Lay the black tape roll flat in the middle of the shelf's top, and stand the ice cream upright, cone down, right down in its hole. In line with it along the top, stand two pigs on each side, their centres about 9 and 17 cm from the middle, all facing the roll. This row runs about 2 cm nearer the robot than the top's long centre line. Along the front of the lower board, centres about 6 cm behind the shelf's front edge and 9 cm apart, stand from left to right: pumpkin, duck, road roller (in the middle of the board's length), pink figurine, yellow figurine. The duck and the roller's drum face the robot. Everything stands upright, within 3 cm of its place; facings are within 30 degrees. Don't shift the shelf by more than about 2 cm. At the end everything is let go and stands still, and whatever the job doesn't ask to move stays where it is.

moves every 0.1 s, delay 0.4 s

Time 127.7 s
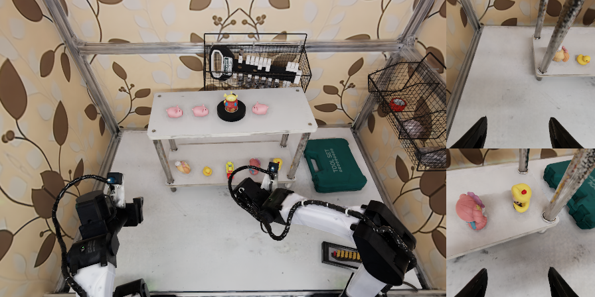C550 R541693365529560575594495467064 L428669344500559581600500501065

R584503464499524498500
R583504463499525498500
R581505460499526499500
R578506459500527500500
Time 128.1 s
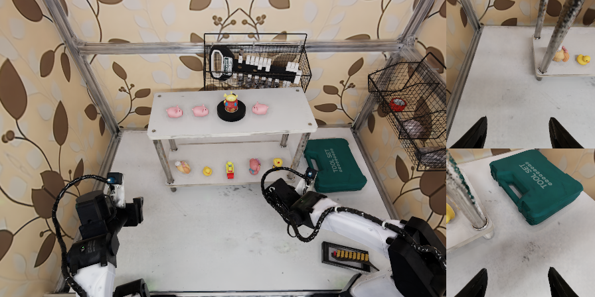C550 R572694357547562563582494443064 L428669344500559581600500501065

R575508458501528501500
R572510457501529502500
R564511460502527503500
R557512463503525503500
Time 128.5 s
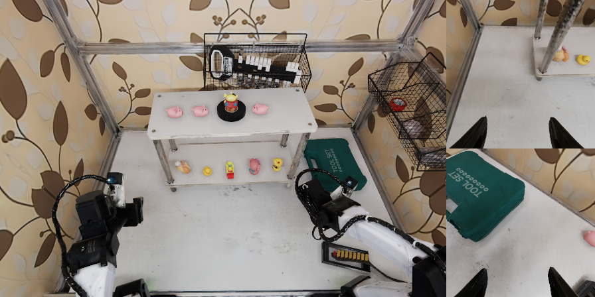C550 R596695349562562548564495423064 L428669344500559581600500501065

R546513470503520503500
R539514476504516502500
R523517483501509502500
R511521486497504502500
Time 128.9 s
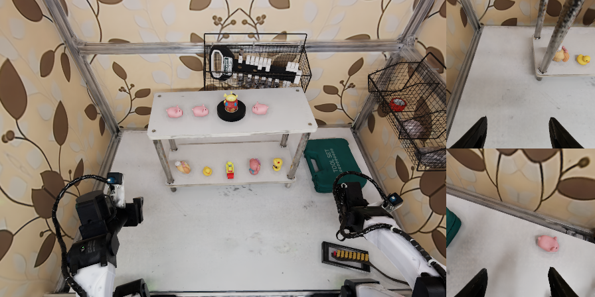C550 R622697336574563523531499405064 L428669344500559581600500501065

R501517492497499501500
R498510496498498501500
R498505497
R498503498
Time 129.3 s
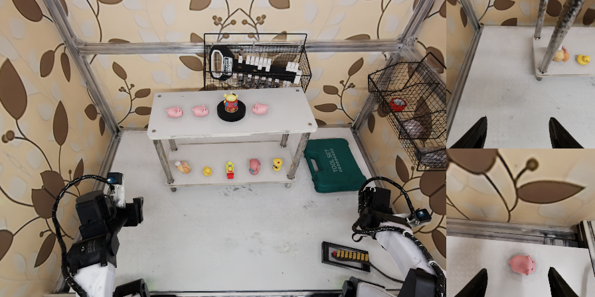C550 R636702327577564507508501400064 L428669344500559581600500501065

R498503497
R498503497
R498504496
R498502497
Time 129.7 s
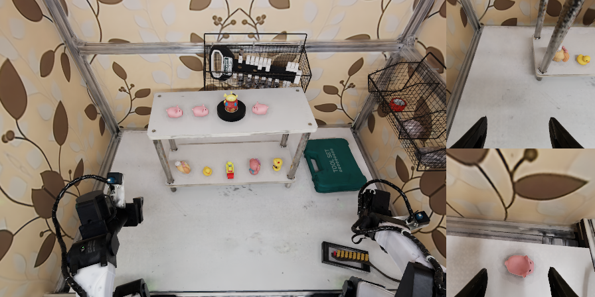C550 R635703327577564507509500400064 L428669344500559581600500501065

R499500498
hold
hold
hold
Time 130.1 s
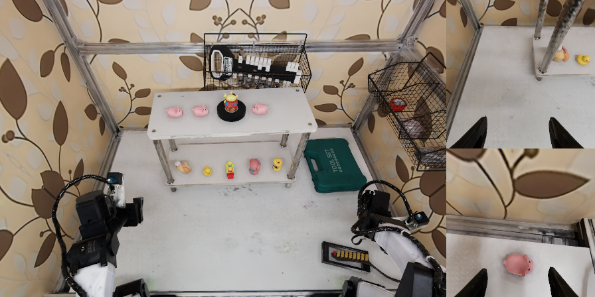C550 R635704326576565507510499401064 L428669344500559581600500501065

hold
hold
R506508508504502498500
R513515517509505497500
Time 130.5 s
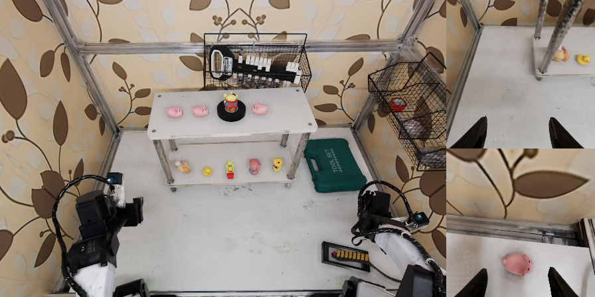C550 R635704326576564508511500401064 L428669344500559581600500501065

R515528513507505497500
R514533508504504498500
R510531501502503499500
R507527498499502500500
R504513501501501500495
R502503504502500499495
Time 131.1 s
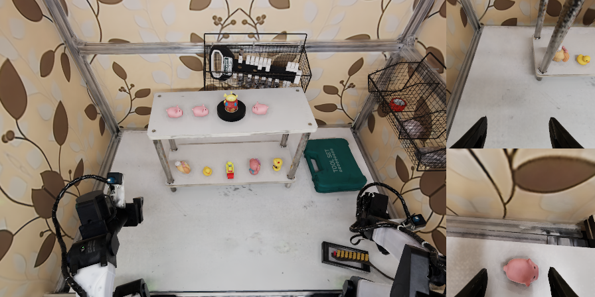C550 R638713327576564505507500400064 L428669344500559581600500501065

R502497505502500499494
R501498504502500499494
R501498504501500499494
R501498503501500499494
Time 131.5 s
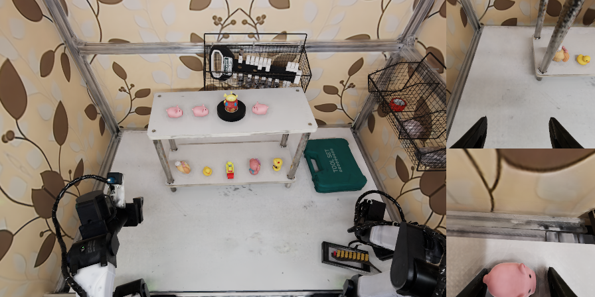C550 R639720325576565502505497400061 L428669344500559581600500501065

R501498503501500500494
R501498503501500500494
R501498503501500500494
R501498503501500500494
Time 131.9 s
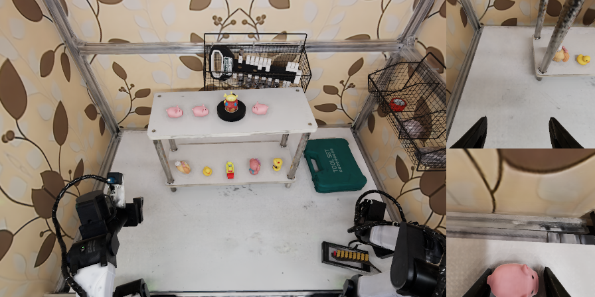C550 R639720326576565502505498400052 L428669344500559581600500501065

R501498503501500500494
R501499503501500500494
R501499502501500500494
R500499502500500500494
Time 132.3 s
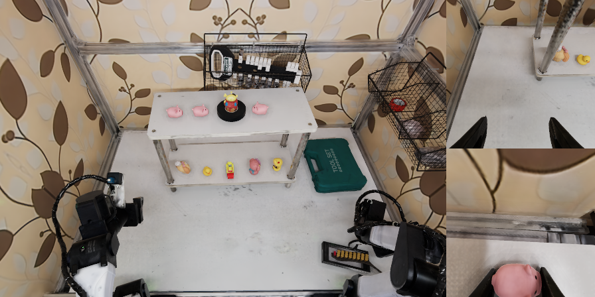C550 R639720326576565502505498400044 L428669344500559581600500501065

R500500501500500500495
R500500501500500500495
R500491499504500498507
R500482499509500496500
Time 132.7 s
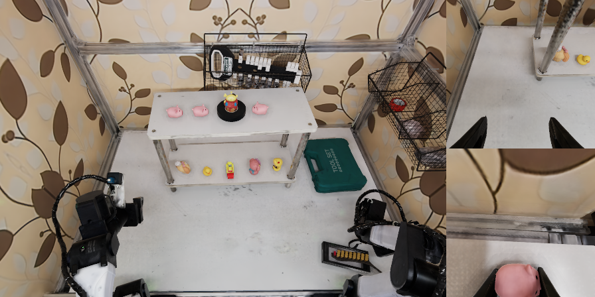C550 R639719326576565503505499400039 L428669344500559581600500501065

R500469499516500493500
R498465497518500492500
R493480502509491498500
R488497508498482503500
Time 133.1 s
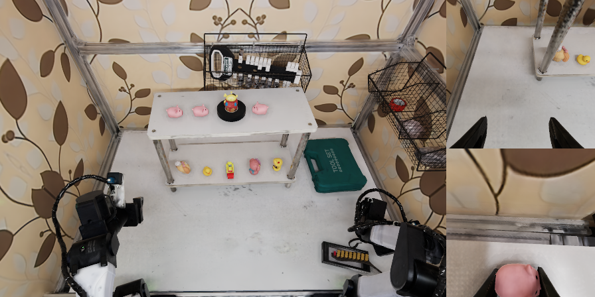C550 R640718327577564505505502400038 L428669344500559581600500501065

R477508518489466507500
R468509525485454508500
R465503528487449506500
R464502528488449505500
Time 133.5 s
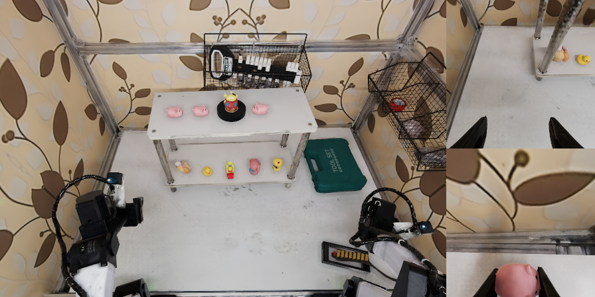C550 R640706329581556519508521403038 L428669344500559581600500501065

R462504526488449503500
R460502526489450501500
R457497526492450499500
R456493527495450498500
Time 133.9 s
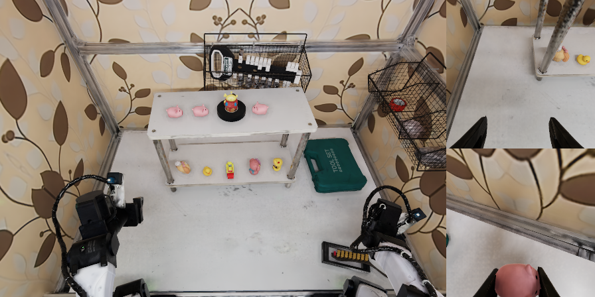C550 R632704337563563545549513414038 L428669344500559581600500501065

R453495524497450497500
R450497522498450496500
R446499519498449496500
R444500518499449496500
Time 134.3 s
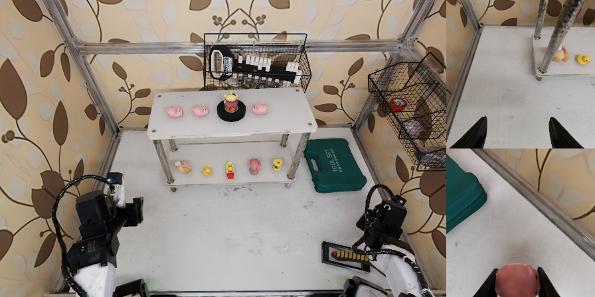C550 R622706342540570559579507439038 L428669344500559581600500501065

R442500516501448496500
R441500513502449496500
R441500509504449496500
R442499508505449497500
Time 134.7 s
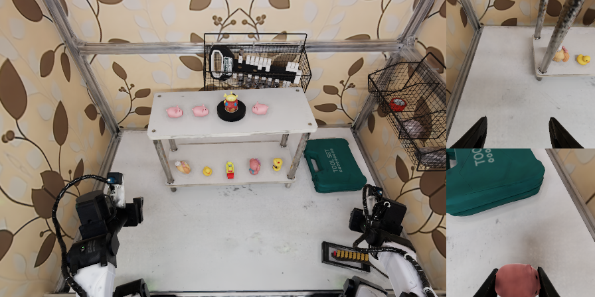C550 R608706348509572568599502485038 L428669344500559581600500501065

R443500505505449498500
R443500503506448498500
R444500500507448500500
R445500498507449501500
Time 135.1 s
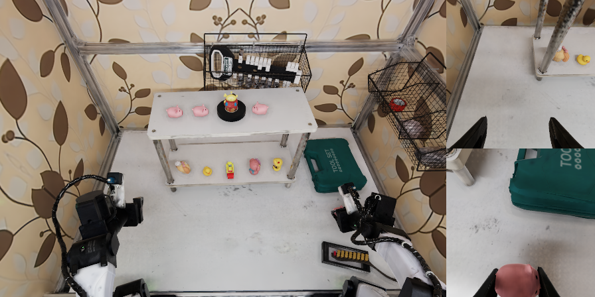C550 R594707351483573566596498527038 L428669344500559581600500501065

R447500495506449503500
R448500493506449505500
R452500493505451507500
R455500492503454508500
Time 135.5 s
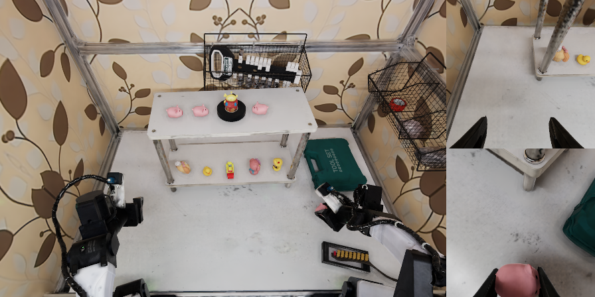C550 R580709354456573552572494569038 L428669344500559581600500501065

R460500492501459509500
R464500491500464509500
R471504492498472509500
R475507493495478508500
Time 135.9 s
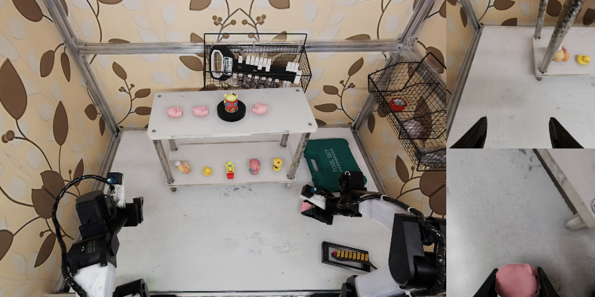C550 R566710356436572528532491594038 L428669344500559581600500501065

R481511492493486507500
R486512491491491507500
R489508488492495506500
R491503488493497506500
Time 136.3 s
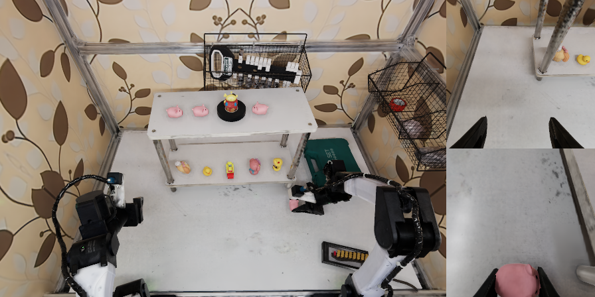C550 R558712360428569507499488599038 L428669344500559581600500501065

R492498489494498506500
R492497489494499506500
R492497490494499505500
R492498490494499505500
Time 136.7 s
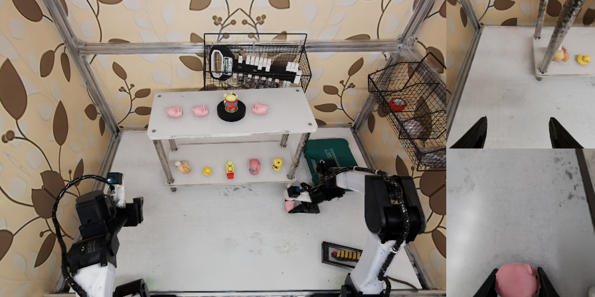C550 R556716360427569499490491599038 L428669344500559581600500501065

R493498491495499504500
R495499494496499503500
R497499496
hold
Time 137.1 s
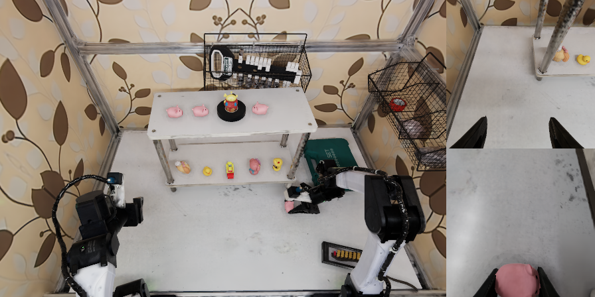C550 R555716360426568498490492599038 L428669344500559581600500501065

hold
hold
hold
R501508501499500500500
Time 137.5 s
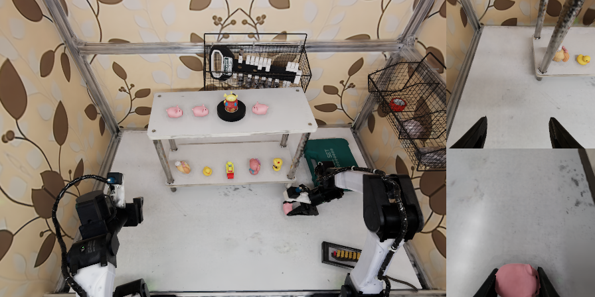C550 R553716357424565494489496599038 L428669344500559581600500501065

R502515501497500500500
R502517501496500500500
R502514502497501500500
R502506503499501500526
R502503503501501499526
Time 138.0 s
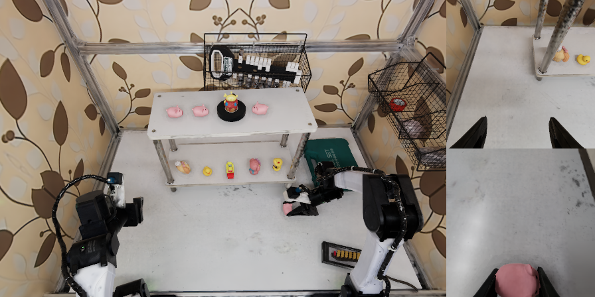C550 R553717357424565492489499599038 L428669344500559581600500501065

R503502503501501499515
R503503503
R503503502
R503503502
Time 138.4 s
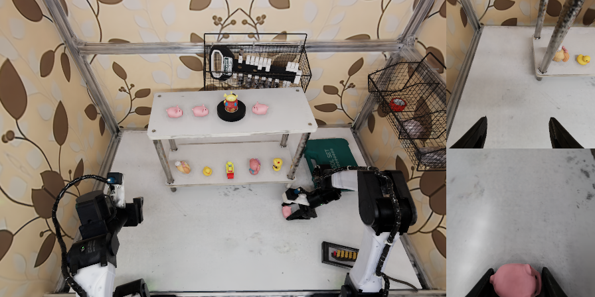C550 R553720357424564490489502599063 L428669344500559581600500501065

R503487502506501499500
R502472502511501499500
R502459501515500499500
R501451501518500499500
R501468504510508496500
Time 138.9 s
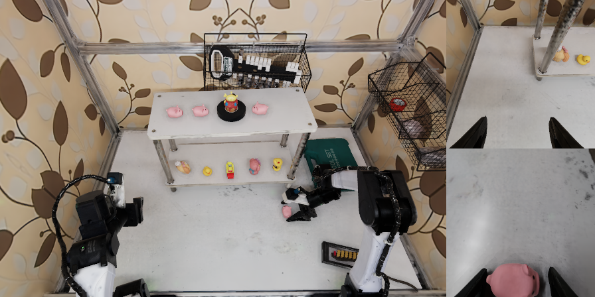C550 R553720357424564491489501599063 L428669344500559581600500501065

R501488504501516494500
R502497508495526491500
R502495513494532489500
R502488516496536489500
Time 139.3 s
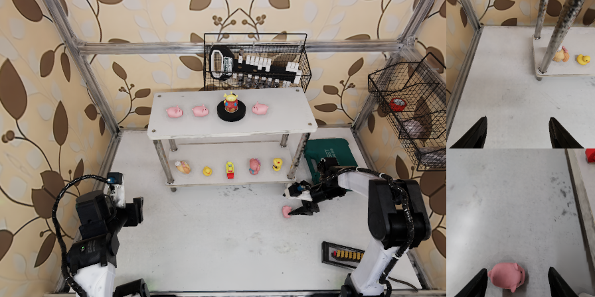C550 R553708359424565501489485598063 L428669344500559581600500501065

R502485516497538489500
R503488514496540491500
R504490513496541492500
R505490513497544493500
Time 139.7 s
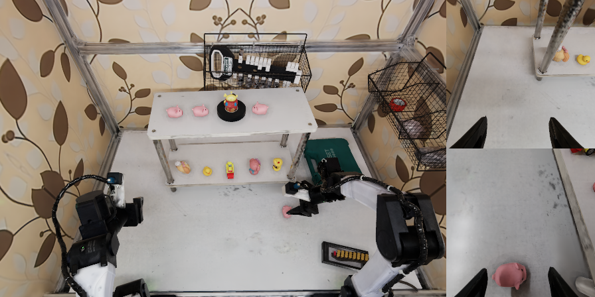C550 R552706359432571515512490599064 L428669344500559581600500501065

R506489513498545494500
R507487513500547497500
R509487513502548498500
R511487512504549500500
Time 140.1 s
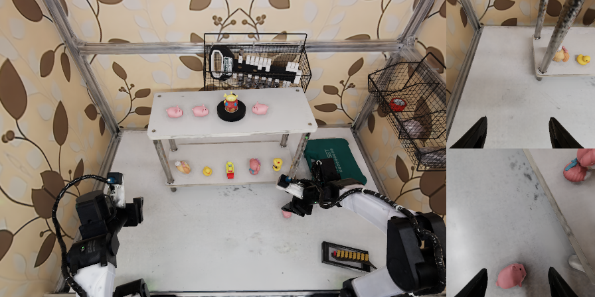C550 R550703360447579531543494590064 L428669344500559581600500501065

R511486512506550502500
R512485511509550503500
R513484509511550504500
R515484507514550504500
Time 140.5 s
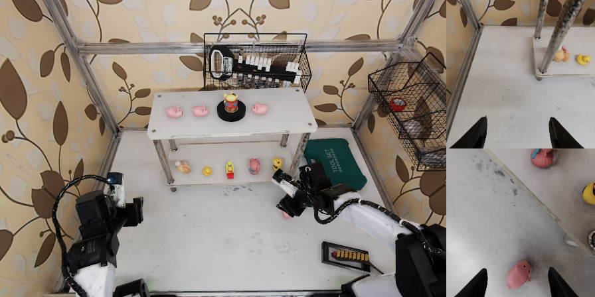C550 R549701360466583544574494567064 L428669344500559581600500501065

R516483506516550505500
R517485503519548504500
R519487501520547504500
R520491498521545502500
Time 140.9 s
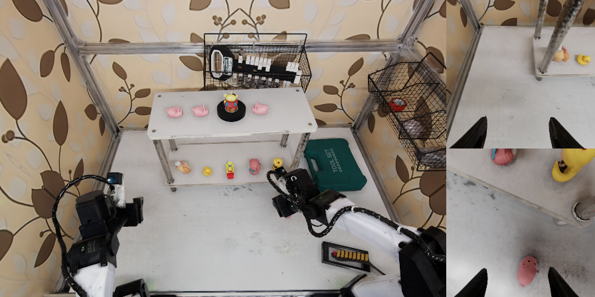C550 R548701359483582554592494538064 L428669344500559581600500501065

R521494496521543500500
R520494495522539498500
R519491495523536498500
R516487498524532498500
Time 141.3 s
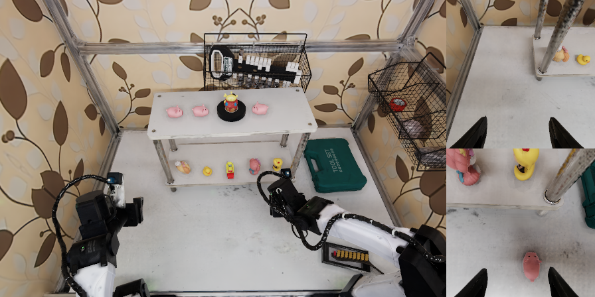C550 R548699357504575566600495499064 L428669344500559581600500501065

R513485498524529497500
R511486499522524496500
R509488500520521495500
R507489503519516496500
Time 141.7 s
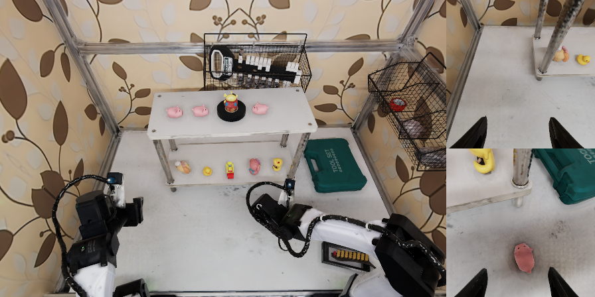C550 R550703353528567568594494467064 L428669344500559581600500501065

R503491506518512497500
R506495507514508496495
R508499507510505495495
R507495507509503495494
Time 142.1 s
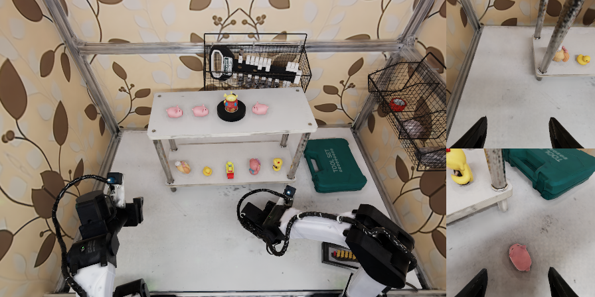C550 R551705352545558568585496447064 L428669344500559581600500501065

R506491507508502496500
R504488506509501496500
R504488506509500497500
R504488506508500496500
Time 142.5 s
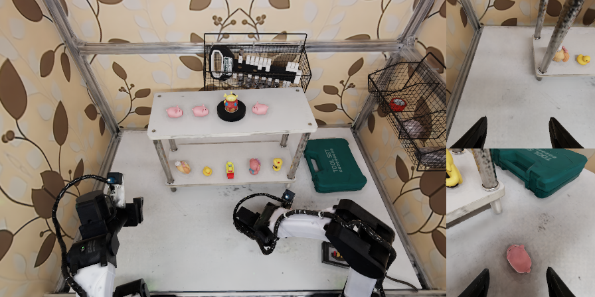C550 R551708352551554567580498441059 L428669344500559581600500501065

R504488506508500496500
R504489505507500496500
R503491504505500497500
R502494503504500498500
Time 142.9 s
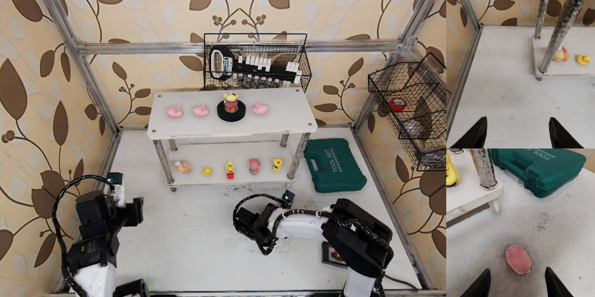C550 R551708352552553567580498440057 L428669344500559581600500501065

R501497501
hold
hold
hold
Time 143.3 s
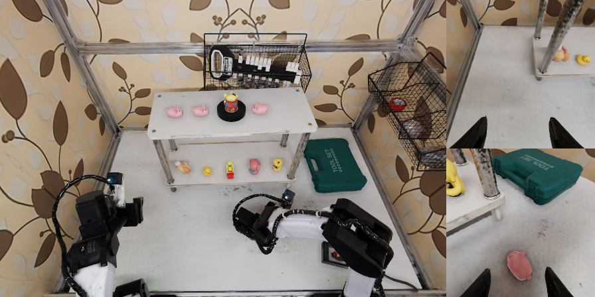C550 R552706353553548570580499440057 L428669344500559581600500501065

hold
R497512507501498504500
R492522514503495506500
R499530516502496504500
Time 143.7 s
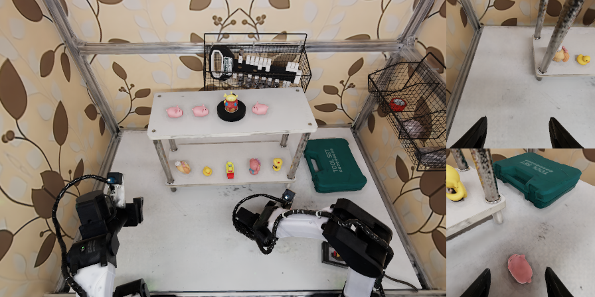C550 R552705354554546571580500440057 L428669344500559581600500501065

R504534516500497502500
R509532512498499499500
R510528508497499498500
R503516505498499499495
R499507503498499500495
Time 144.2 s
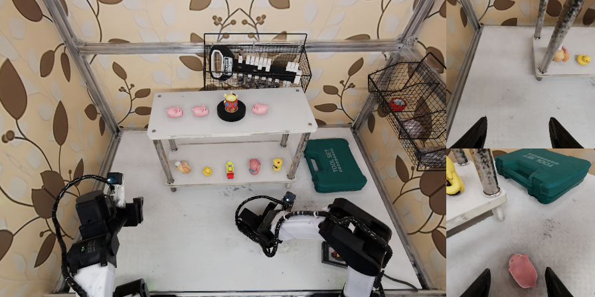C550 R553711356551546573581503441057 L428669344500559581600500501065

R497503503499499501494
R497503502498499500494
R497503502498499500494
R498503502498499500494
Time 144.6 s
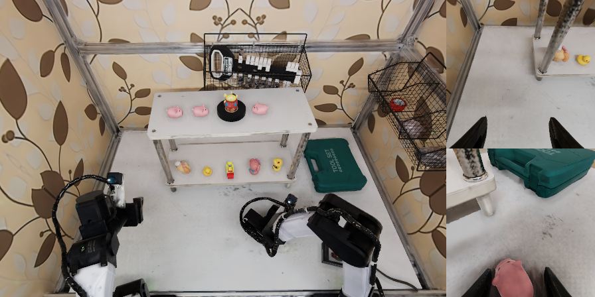C550 R557718357552546572581500441053 L428669344500559581600500501065

R498503502498499500494
R498503501498499500494
R498503501498500500494
R498502501499500501494
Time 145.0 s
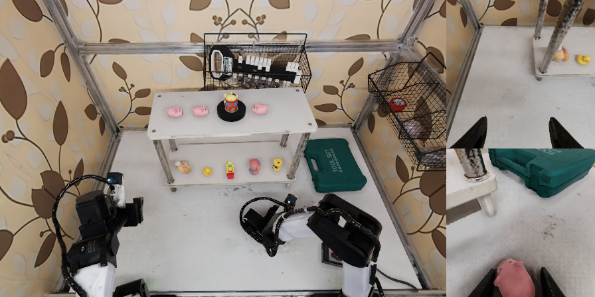C550 R556718358552546572581500441044 L428669344500559581600500501065

R499502501499500501494
R499501500499500501494
R499501500499500501494
R499500500500500501494
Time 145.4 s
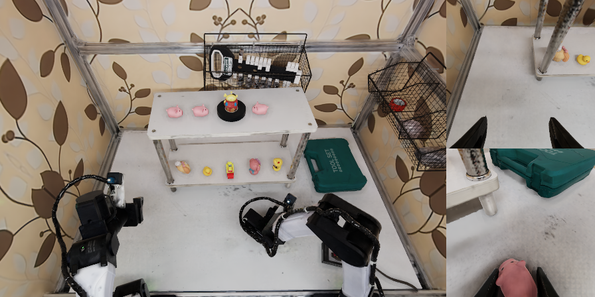C550 R556719358552546572581499442037 L428669344500559581600500501065

R499500500500500501495
R499500500500500500495
R499486500503500504507
R499473500507500508500
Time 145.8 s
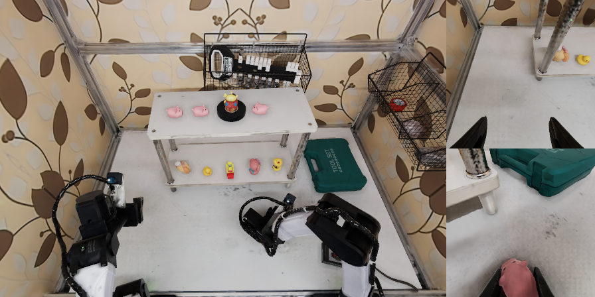C550 R556719358552547572581499442031 L428669344500559581600500501065

R497451500505495509500
R497435500503490507500
R496428498495481501500
R496430496488475494500
